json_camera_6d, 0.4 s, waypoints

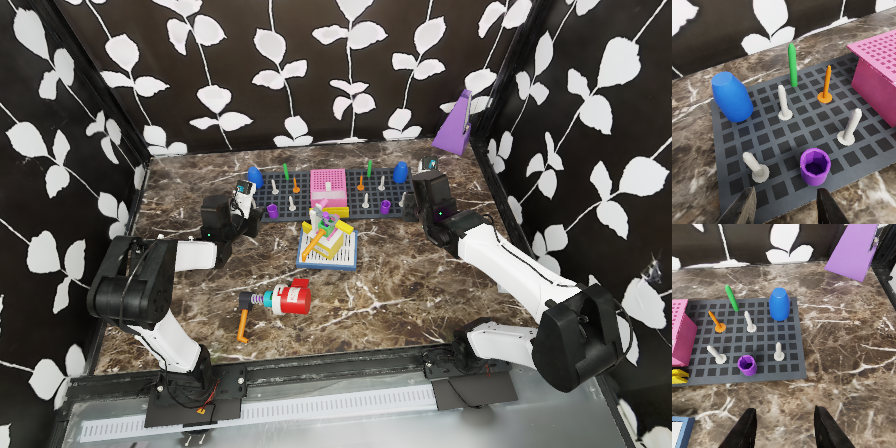R 206 -64 863, 4 -35 94, 100 2 -3, 36. L -226 -43 977, 27 -45 85, 94 32 -13, 37. Camera 880, -1 -55 -84
{"right": {"position": [0.206, -0.064, 0.863], "rotation": [0.004, -0.938, -0.347, 0.999, 0.016, -0.034], "gripper": 0.036}, "left": {"position": [-0.226, -0.043, 0.977], "rotation": [0.213, -0.835, -0.508, 0.939, 0.319, -0.131], "gripper": 0.037}}

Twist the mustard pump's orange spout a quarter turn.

{"right": {"position": [0.160, -0.061, 0.821], "rotation": [0.135, -0.949, -0.286, 0.987, 0.155, -0.048], "gripper": 0.036}, "left": {"position": [-0.159, -0.068, 0.984], "rotation": [0.292, -0.794, -0.533, 0.829, 0.488, -0.272], "gripper": 0.036}}
